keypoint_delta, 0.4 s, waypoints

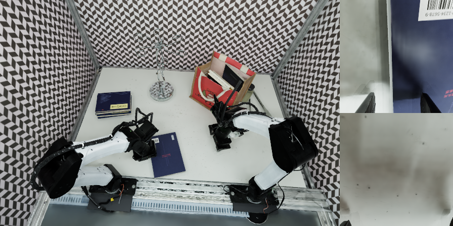R 225 843 390, -11 99 0, 21 3 -98, 84. L -89 841 315, 26 96 5, 94 -27 21, 38. Camera 867, 0 83 55, 100 0 0

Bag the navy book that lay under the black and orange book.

R502501501512504502515500493 L577501518503495506513497507
